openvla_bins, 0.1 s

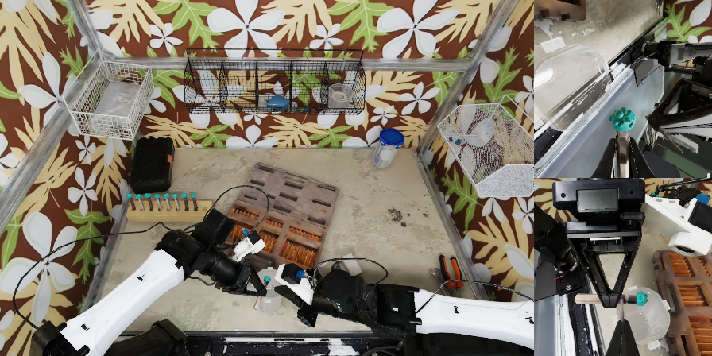R 30 256 666, -82 5 57, 36 -72 59, 2. L -16 263 680, 75 58 30, 56 -32 -76, 10. Camera 885, 0 -63 -78

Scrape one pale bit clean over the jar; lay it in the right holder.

127 128 128 128 128 129 0 128 128 128 128 128 128 0
